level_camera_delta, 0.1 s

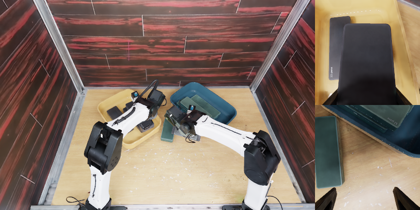R 142 774 463, 18 87 46, 95 -2 -32, 84. L -96 771 561, -36 78 51, 85 4 53, 68. Camera 896, 0 78 63, 100 0 0

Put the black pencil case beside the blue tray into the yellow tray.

R459495518513495499499 L461487516504495498487
